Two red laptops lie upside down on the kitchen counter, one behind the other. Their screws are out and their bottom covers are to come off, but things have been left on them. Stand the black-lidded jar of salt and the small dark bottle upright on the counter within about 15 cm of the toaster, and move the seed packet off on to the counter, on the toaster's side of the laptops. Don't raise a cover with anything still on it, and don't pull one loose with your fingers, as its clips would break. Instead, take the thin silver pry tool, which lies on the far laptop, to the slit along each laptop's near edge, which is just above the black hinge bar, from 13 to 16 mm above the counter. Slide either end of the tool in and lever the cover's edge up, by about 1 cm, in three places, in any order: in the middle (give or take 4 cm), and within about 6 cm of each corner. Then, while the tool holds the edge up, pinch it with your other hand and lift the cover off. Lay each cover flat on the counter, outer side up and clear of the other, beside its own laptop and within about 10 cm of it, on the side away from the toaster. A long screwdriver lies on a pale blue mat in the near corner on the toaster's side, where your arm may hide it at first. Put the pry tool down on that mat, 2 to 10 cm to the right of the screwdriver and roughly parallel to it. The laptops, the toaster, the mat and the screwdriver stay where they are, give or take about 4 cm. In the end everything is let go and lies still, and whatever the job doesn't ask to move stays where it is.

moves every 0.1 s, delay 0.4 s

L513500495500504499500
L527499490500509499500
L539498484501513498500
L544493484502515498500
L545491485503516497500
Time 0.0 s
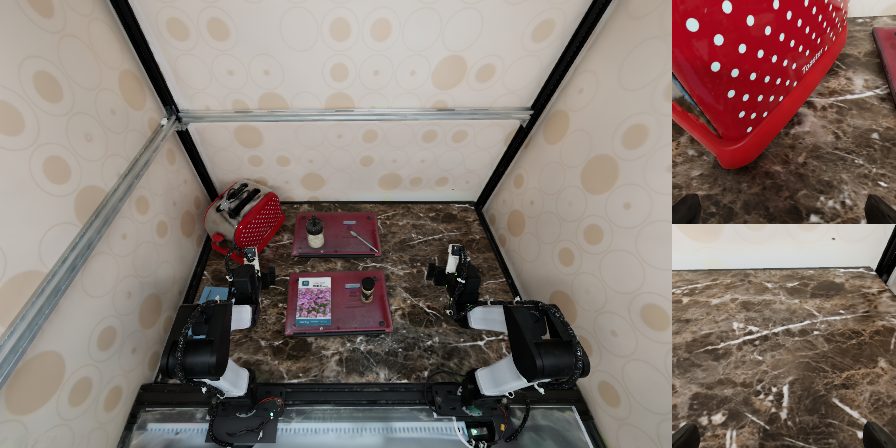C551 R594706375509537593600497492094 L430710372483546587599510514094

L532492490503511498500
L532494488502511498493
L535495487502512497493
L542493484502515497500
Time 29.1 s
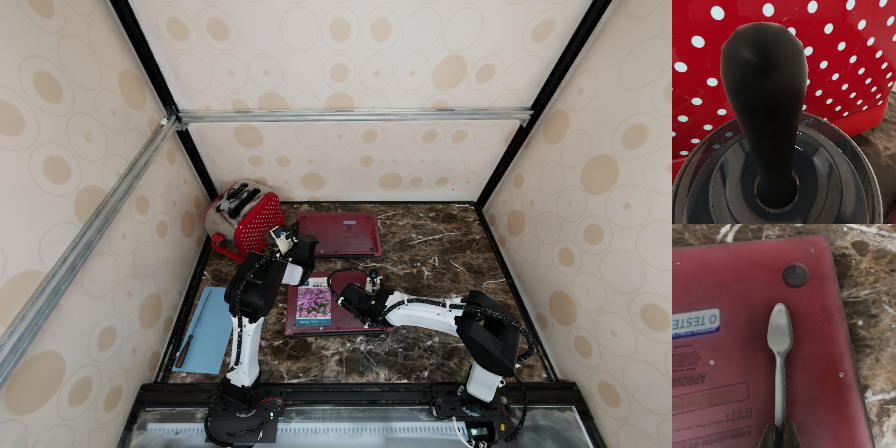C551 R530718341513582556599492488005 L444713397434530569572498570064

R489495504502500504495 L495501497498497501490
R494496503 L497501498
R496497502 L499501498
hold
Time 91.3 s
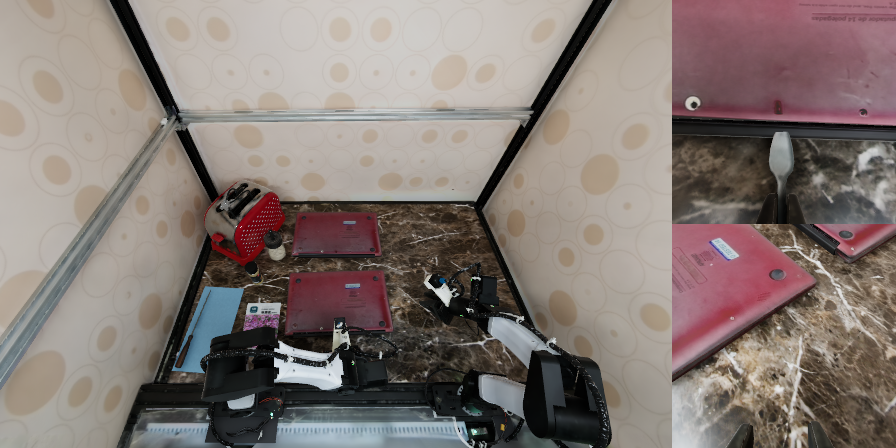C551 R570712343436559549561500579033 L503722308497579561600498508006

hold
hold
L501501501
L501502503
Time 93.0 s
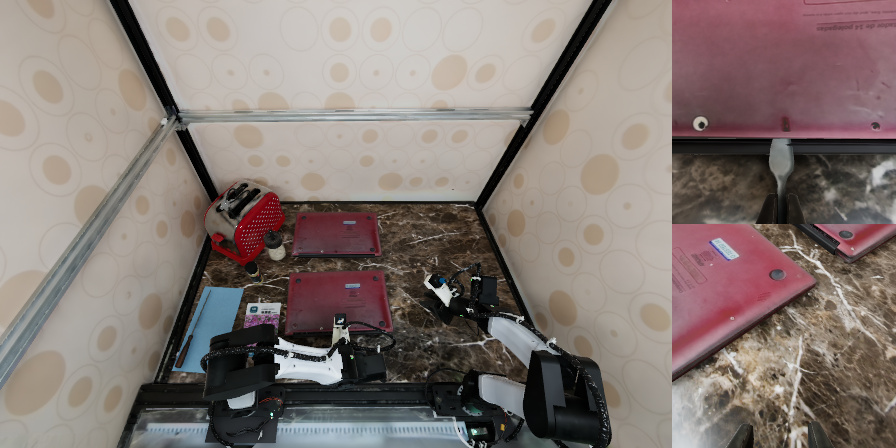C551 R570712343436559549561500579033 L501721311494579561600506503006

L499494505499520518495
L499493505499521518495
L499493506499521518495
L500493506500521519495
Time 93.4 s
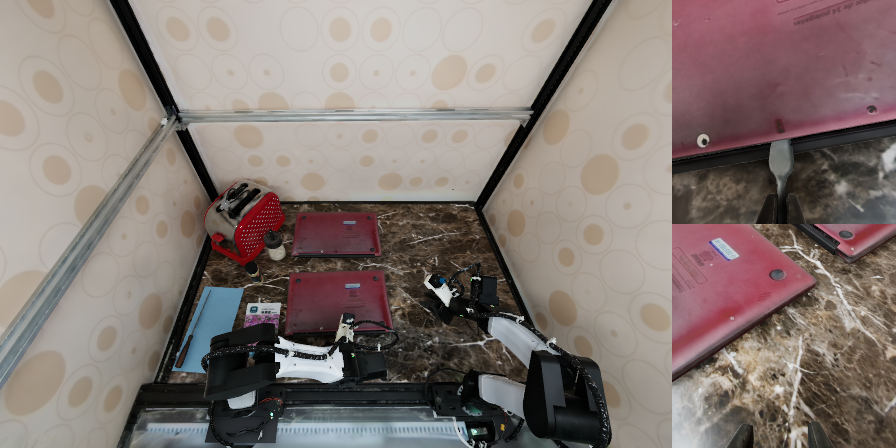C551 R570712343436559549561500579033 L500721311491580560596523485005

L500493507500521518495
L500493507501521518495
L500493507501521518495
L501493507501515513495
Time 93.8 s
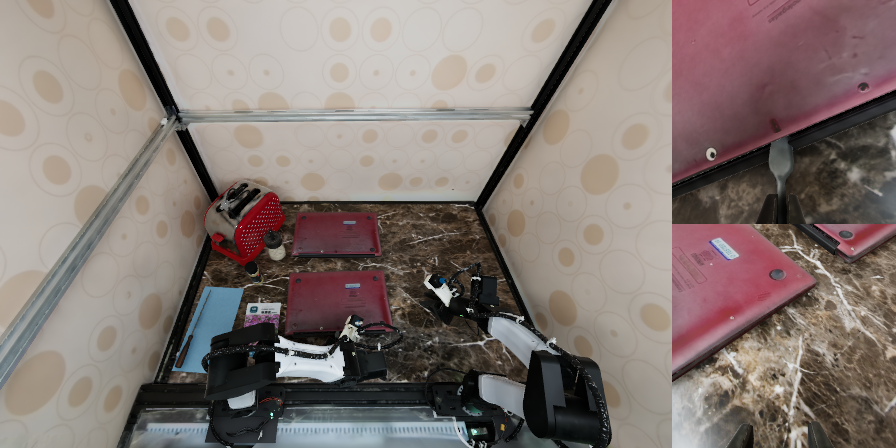C551 R570712343436559549561500579033 L499720312488579560586539466005

L502494506501510508495
L502495505502505504495
L503496505502503502495
L503496505
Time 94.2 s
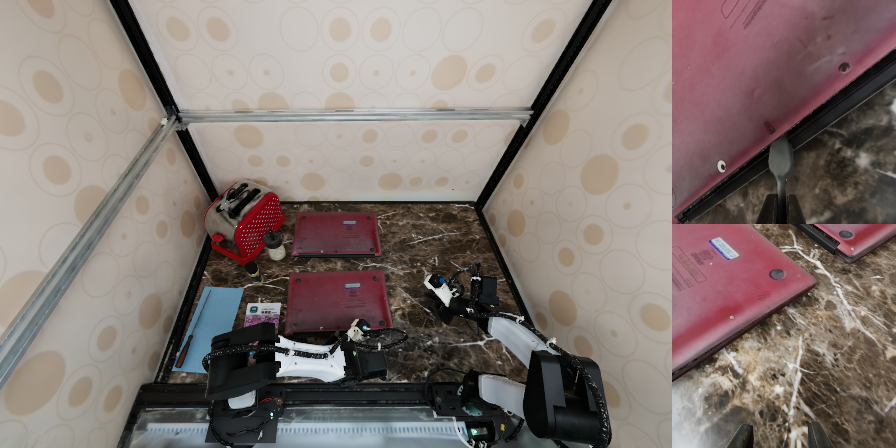C551 R570712343436559549561500579033 L498719312486578561572550452005

L503496505
L503496505
L503496505503500498495
L503497504503499498495
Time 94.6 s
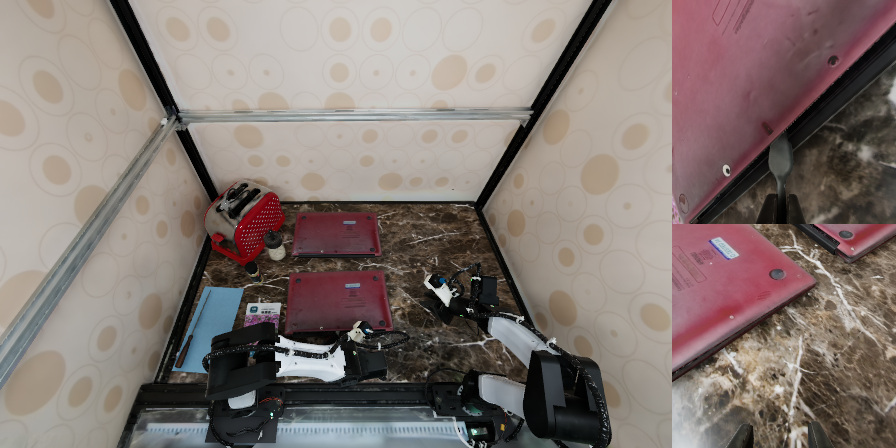C551 R570712343436559549561500579033 L497719313485578561563555446005

L503497504503499498495
L503497504503499498495
L503497504503499498495
L503497504502499498495
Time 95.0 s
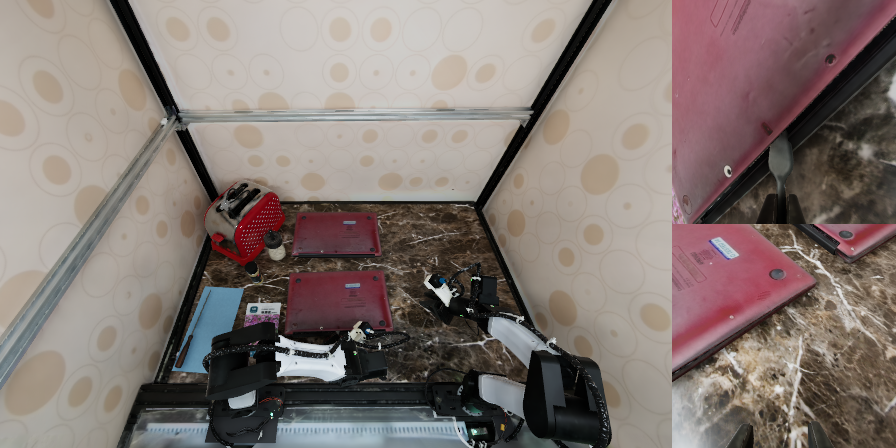C551 R570712343436559549561500579033 L497719313485577561562556445005

L503497504502499498495
L503497504502499498495
L502497503
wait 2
L502500500501494494495
L503501500502489489495
L504502499502484484495
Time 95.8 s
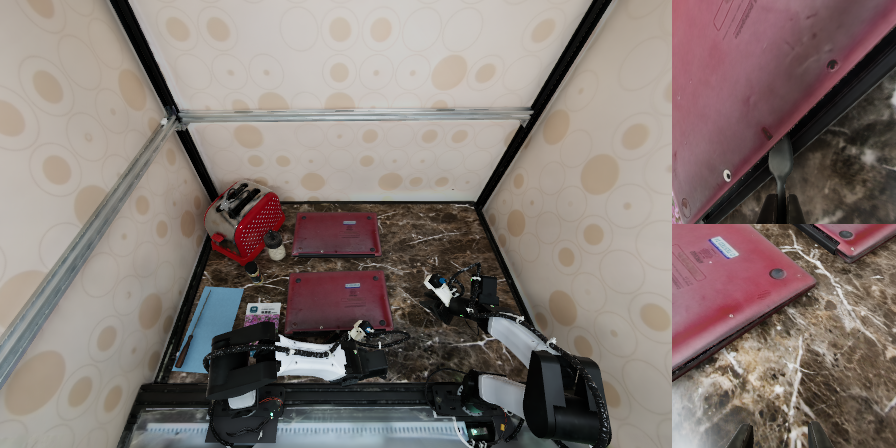C551 R570712343436559549561500579033 L498718313485577562562556446005

L504503498501482482495
L504504497500481481495
L504505495499481481495
L503507492498481481495
L502508490497482482495
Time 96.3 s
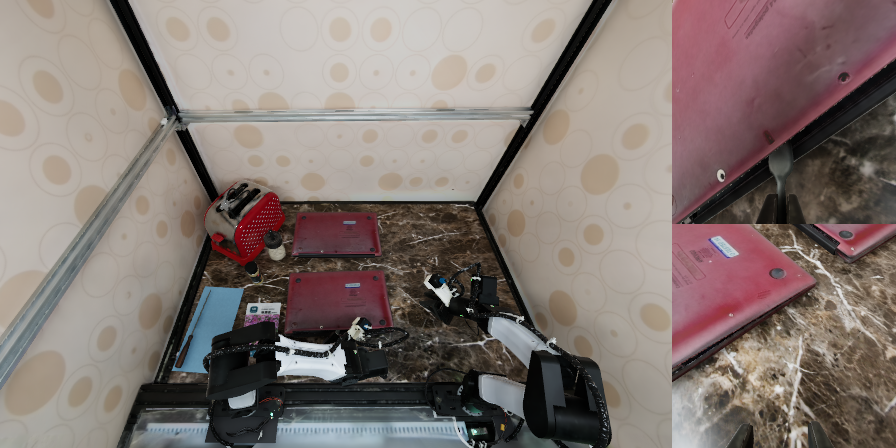C551 R570712343436559549561500579033 L499718314486576563573551454005

L501509488496482482495
L500510487495482482495
L500511486495482482495
L499512486494483482495
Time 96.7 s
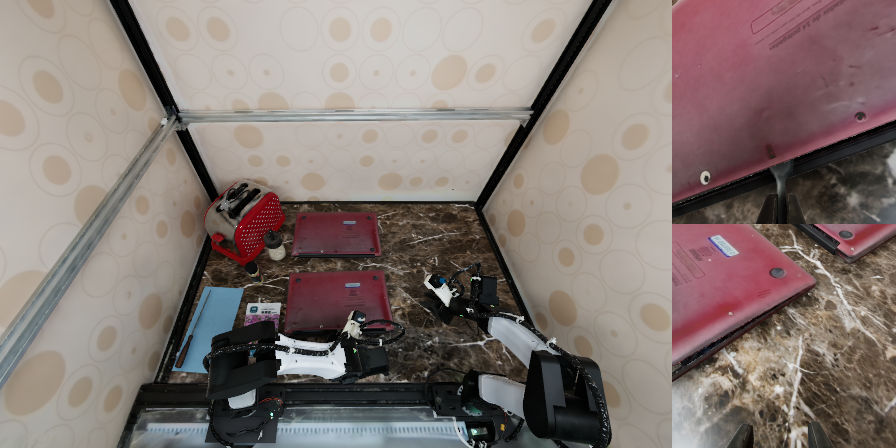C551 R570712343436559549561500579033 L501718315489576564589536472005

L498513485494483482495
L497514484494483483495
L495513483493489488495
L494512484492494494495
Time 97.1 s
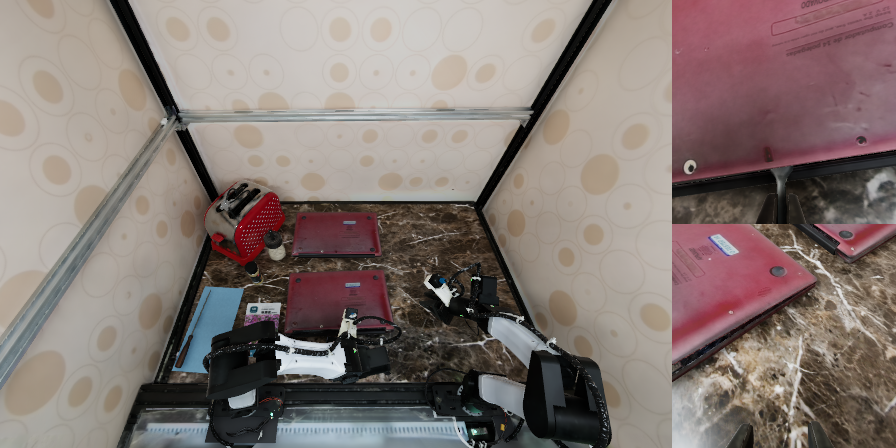C551 R570712343436559549561500579033 L503718316493576565598517491005

L492512485492499499495
L492511484492501501495
L492511484492502502495
L491512484492503503495
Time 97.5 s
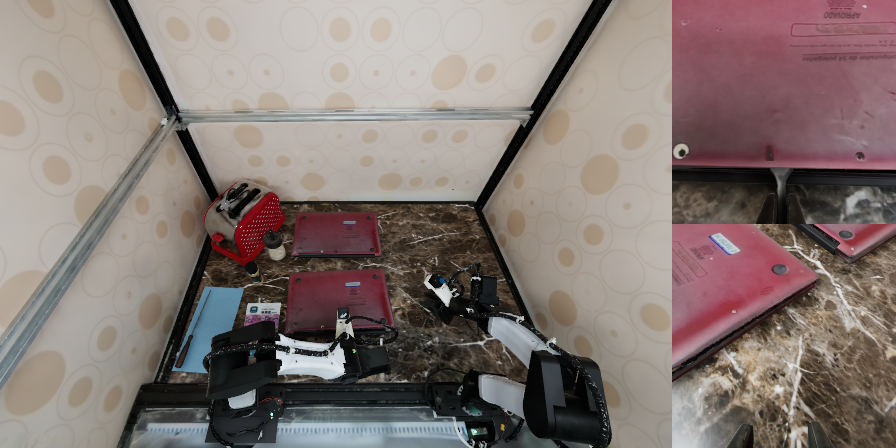C551 R570712343436559549561500579033 L504719316495575565600500507005

L492510485492503503495
L495507487493502502495
L498504490494502501495
L498503494496501501495
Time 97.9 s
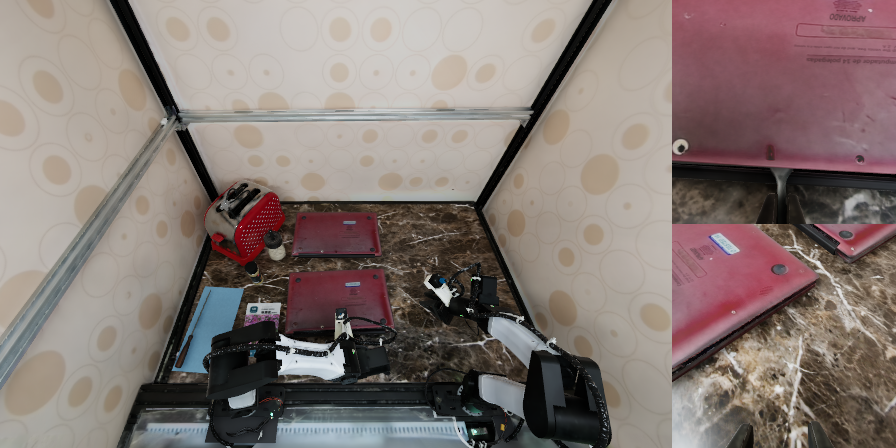C551 R570712343436559549561500579033 L504719316495575565599497511005

L498503496497501501495
L498502498
L498501500
hold
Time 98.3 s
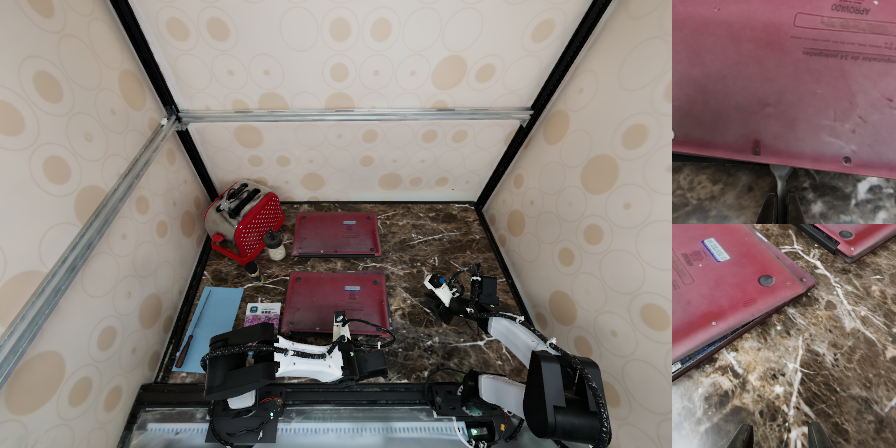C551 R570712343436559549561500579033 L503721313496579562600498509005

hold
L500500497
L501500492
L501499487
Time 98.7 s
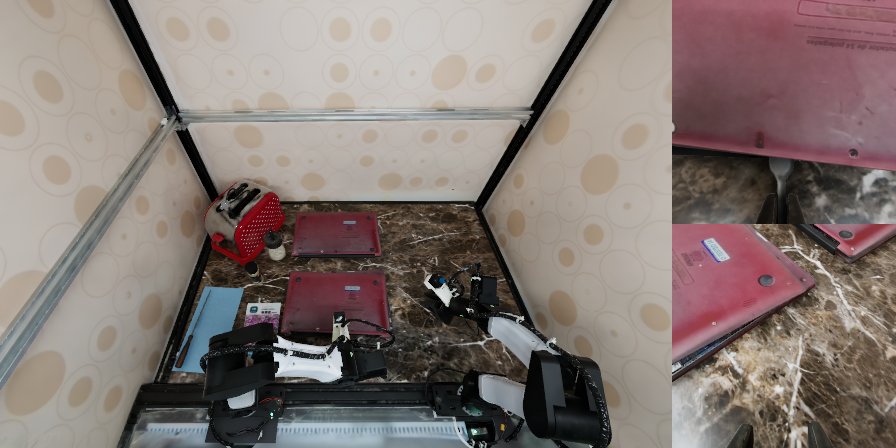C551 R570712343436559549561500579033 L502722312495580560600499509005

L501499485
L501496482
L502493480
L517491485501497499495
L533491492501496498495
L544494499502496499495
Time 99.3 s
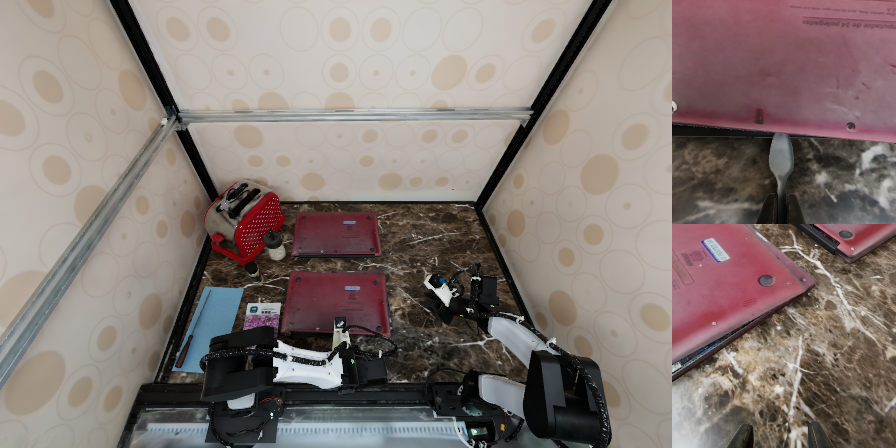C551 R570712343436559549561500579033 L502722308496580560600500506005

L544500502502497501495
L532502502502498502495
L532501503503498502495
L531501503503499502495
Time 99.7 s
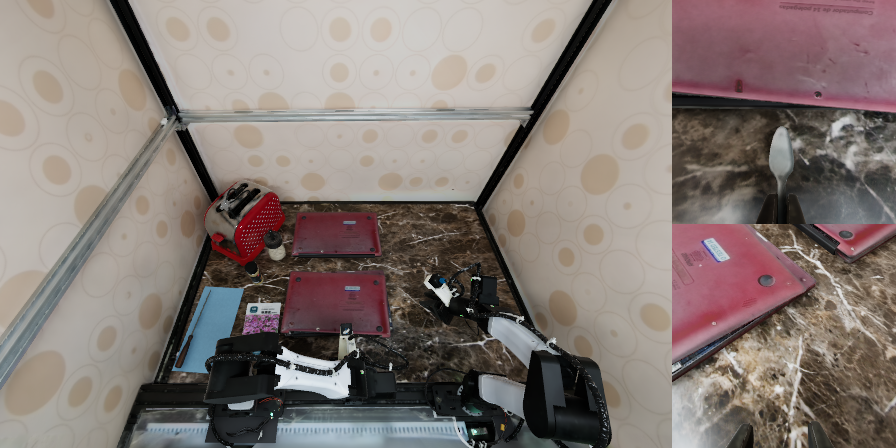C551 R570712343436559549561500579033 L509718303497580560600498506005

L533501504503499502495
L521502503503499502495
L516503504503499503495
L513504505503499503495
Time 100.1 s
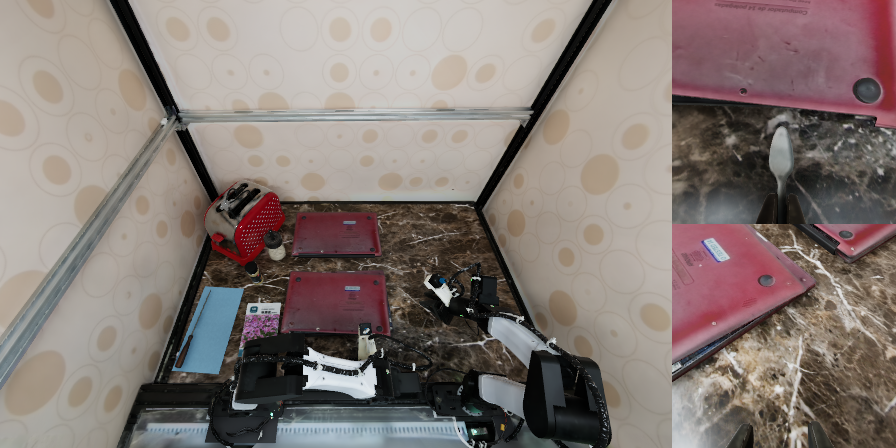C551 R570712343436559549561500579033 L521718303497580560600498508005

L516504505504499503495
L515504506504499502495
L510504506504499502495
L506505508504499502495
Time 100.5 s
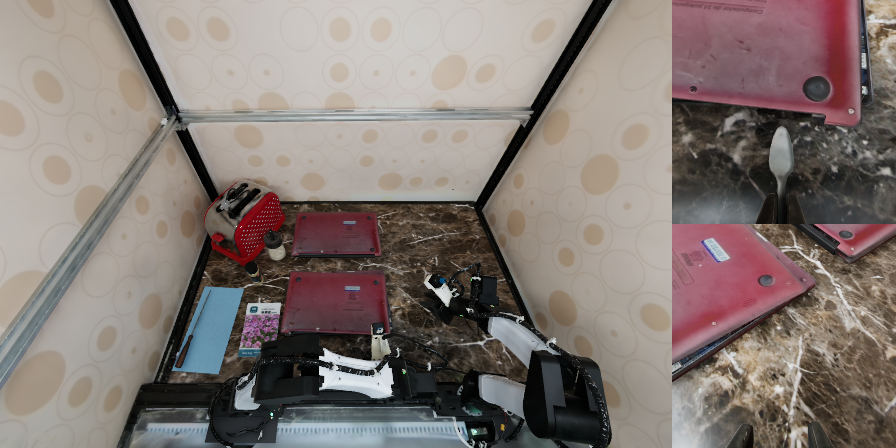C551 R570712343436559549561500579033 L529718303497580560600498508005

L503507510504499502495
L503507511504499502495
L504508512504499502495
L504509513504499501495
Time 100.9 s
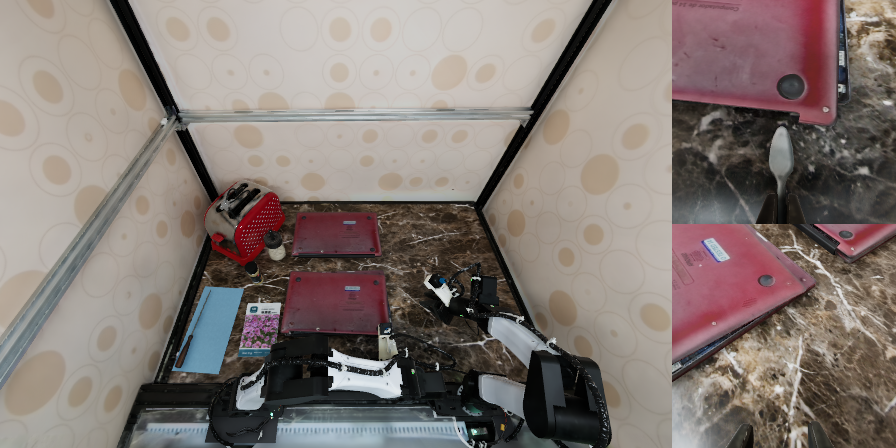C551 R570712343436559549561500579033 L533718303497580560600498508005

L504509514504499501495
L505507512504499501495
L504507510504500501495
L504506509504500501495
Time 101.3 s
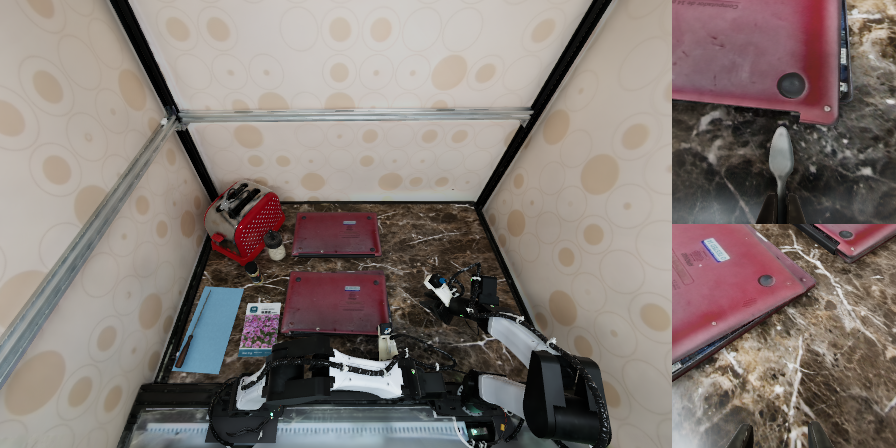C551 R570712343436559549561500579033 L533719303496580560600499507005

L504506509504500501495
L503506509504499501495
L502505508503499501495
L503501505
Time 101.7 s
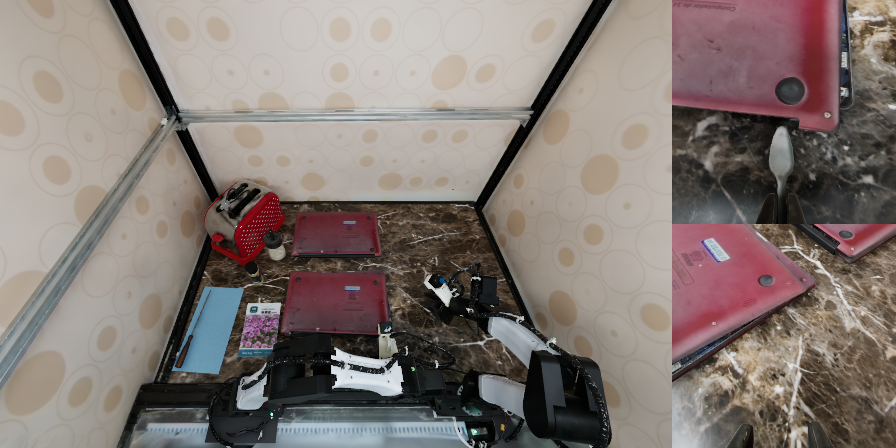C551 R570712343436559549561500579033 L533720304496580560600499508005

L504497503
L503497501
hold
hold
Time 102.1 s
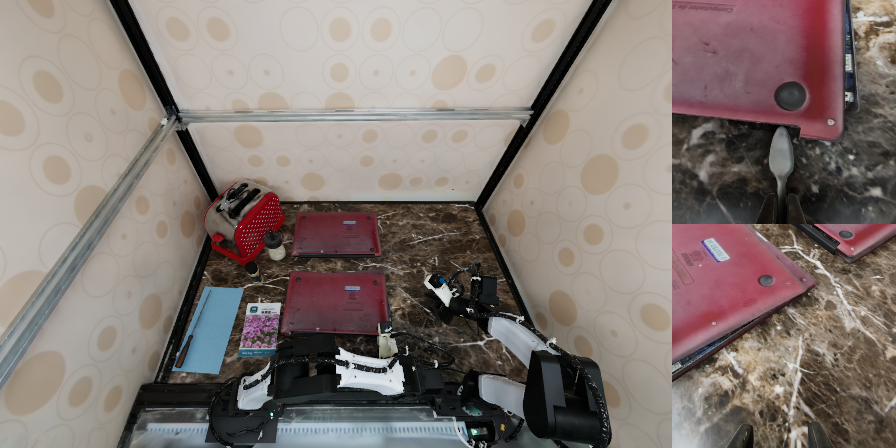C551 R570712343436559549561500579033 L533722306494579562600501508005

hold
L497501500
L495502501
L494502503
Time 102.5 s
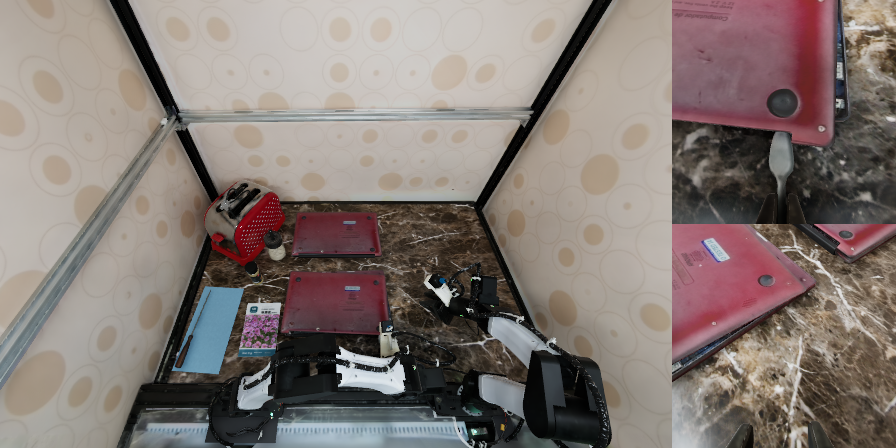C551 R570712343436559549561500579033 L534721307496578563600499508005

L493502504
L495500505
L496498505
L497497505
L497496506
L497494506
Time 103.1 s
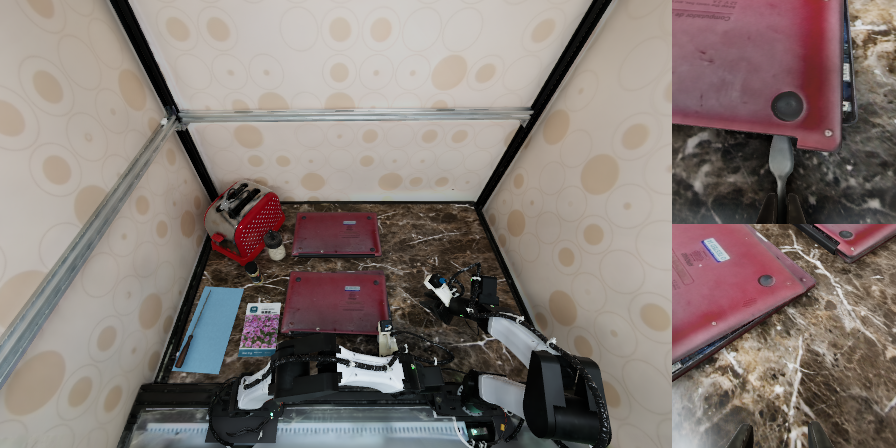C551 R570712343436559549561500579033 L533722307495578563600500508005

L497492507
L498491508
L499491509
L501490511
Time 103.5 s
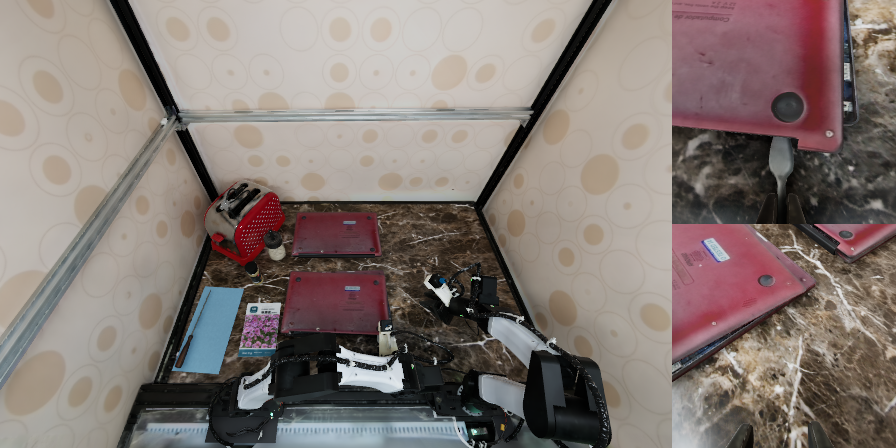C551 R570712343436559549561500579033 L533722308495578563600501507005

L502489513500498497495
L504489515500498497495
L505489516501498497495
L506488518501498496495
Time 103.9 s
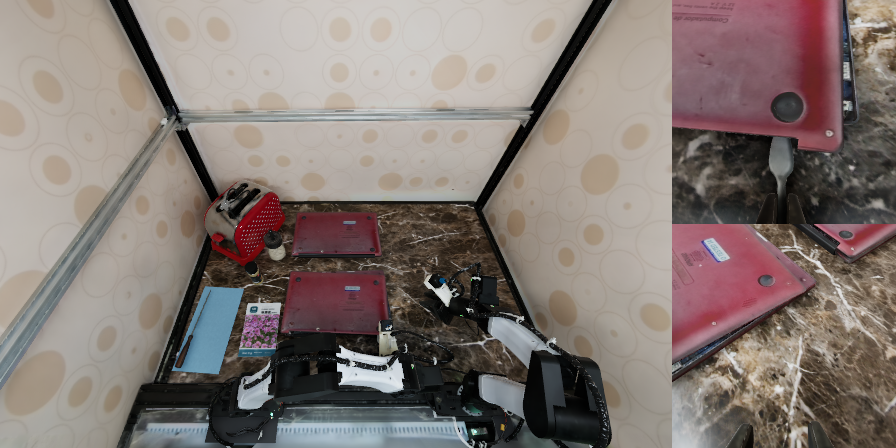C551 R570712343436559549561500579033 L533722308495578563600502506005

L507488519502498496495
L507487519503497495495
L507486519504497494495
L507487519505497494495
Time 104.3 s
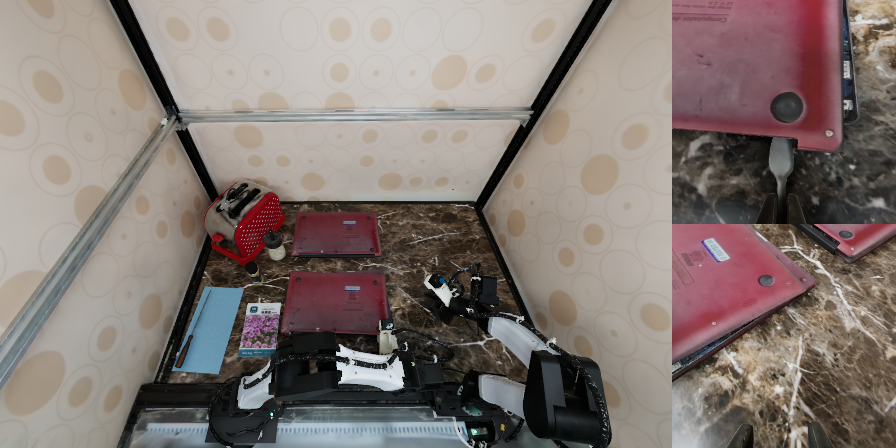C551 R570712343436559549561500579033 L533722308494579561600503506005

L507487519505497494495
L507487519505497495495
L507487519505497495495
L507487519505497495495
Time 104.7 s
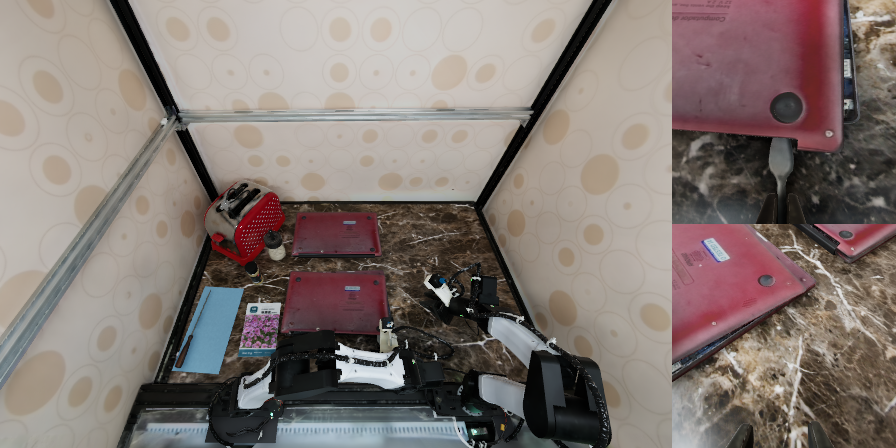C551 R570712343436559549561500579033 L533722308493580559600505505005

L506488517505498495495
L502492507503499498495
L501497490
L501499485498503501495
L500500486497503501495
L499500491497501500495
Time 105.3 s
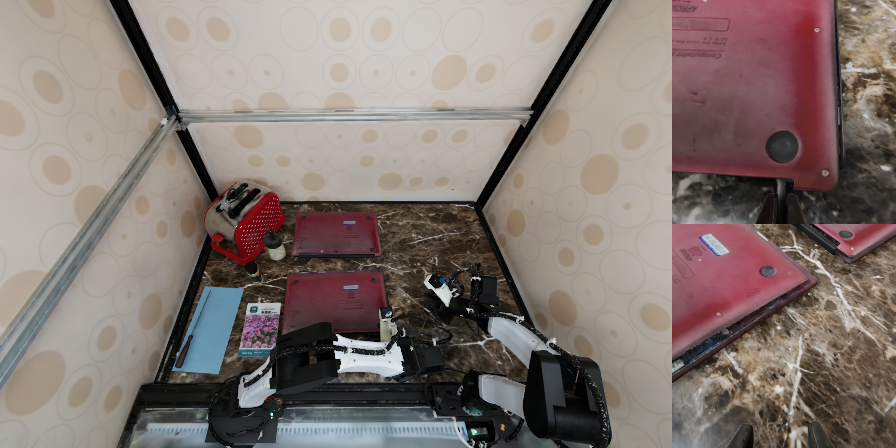C551 R570712343436559549561500579033 L535719316494577563599498511005

L498500495
L498500497
L498501497
L498502498
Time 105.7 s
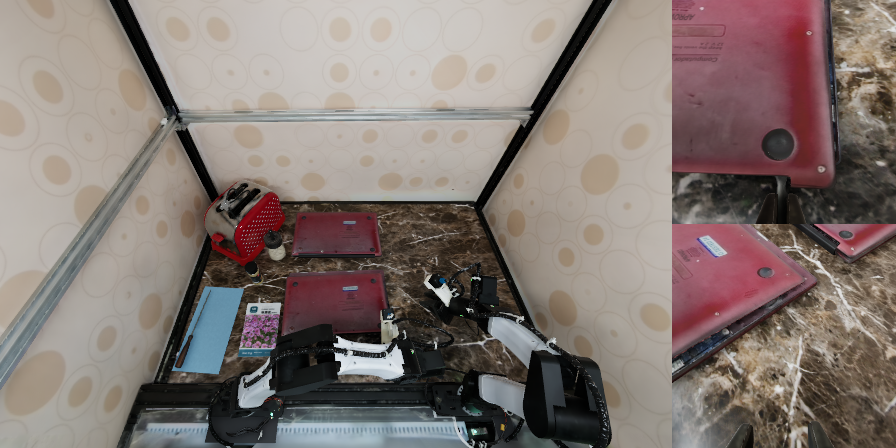C551 R570712343436559549561500579033 L535718315495576564600499509005

L499502498
L499502499
hold
hold
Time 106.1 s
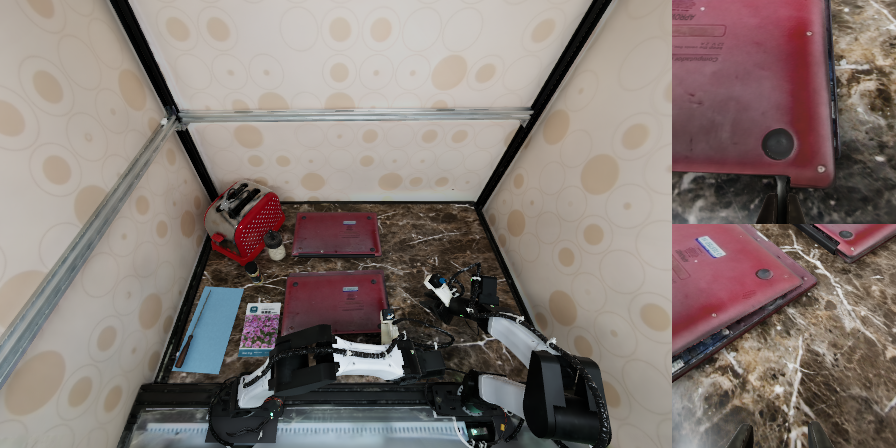C551 R570712343436559549561500579033 L535718314495577564600499508005

hold
hold
L499503501502500500495
L499504501504500500495
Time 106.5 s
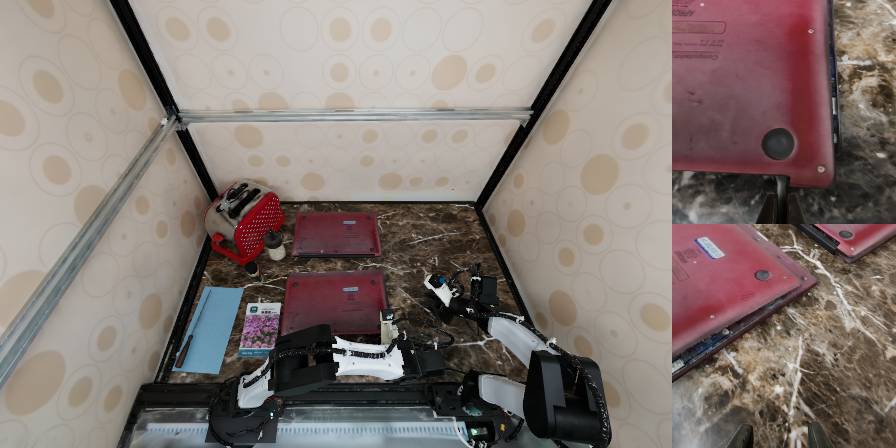C551 R570712343436559549561500579033 L535718313495578562600499509005

L500506501505500501495
L501505501506500501495
L501505502508500501495
L501508502508501501495
L501510502509501502495
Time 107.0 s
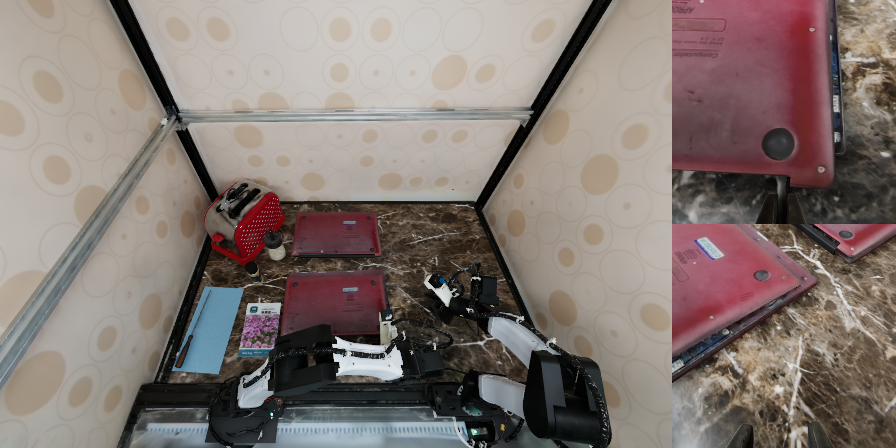C551 R570712343436559549561500579033 L534719313495578562600499509005

L501511503509500502495
L502511503509500502495
L501514503509500503495
L500515503508500504495
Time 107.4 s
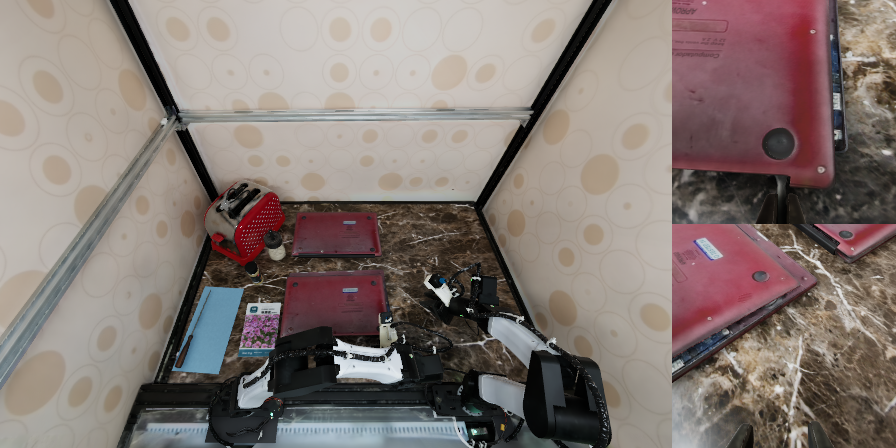C551 R570712343436559549561500579033 L534720312496576564600498509005

L500514503507500504495
L499512503506501503495
L499511503505501503495
L499511503505501504495
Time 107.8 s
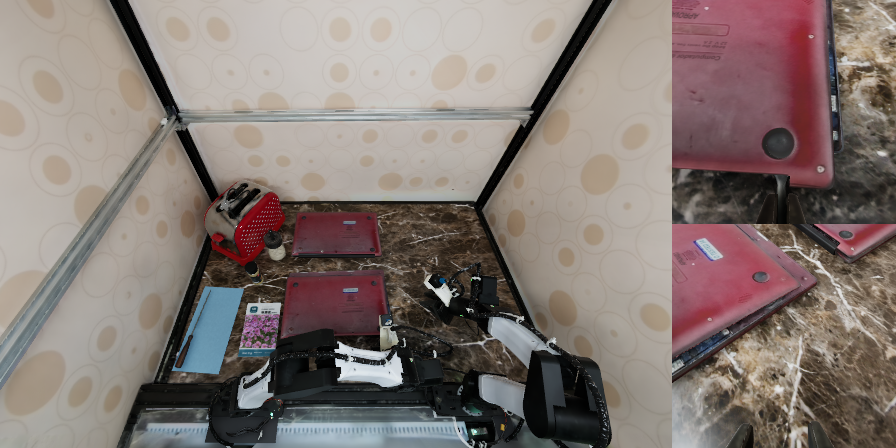C551 R570712343436559549561500579033 L535720312496574568600496509005

L500508504505501504495
L499508503504501504495
L500505503503500503495
L500501502
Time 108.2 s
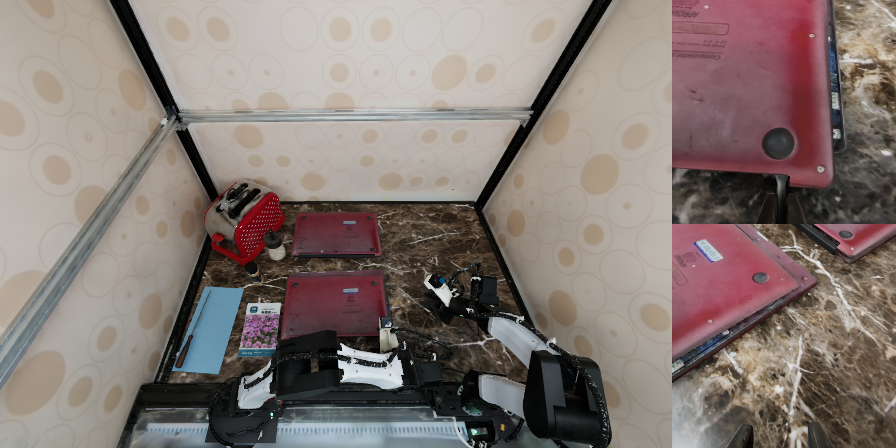C551 R570712343436559549561500579033 L535721312497572569600496509005

hold
hold
hold
hold
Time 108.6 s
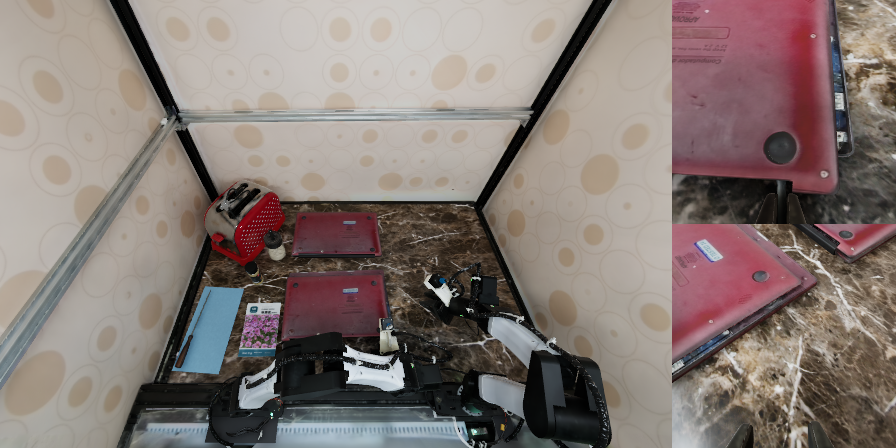C551 R570712343436559549561500579033 L534723313495570572600499508005

hold
L499502499
hold
R503497502504498494500 L500498499490500499495
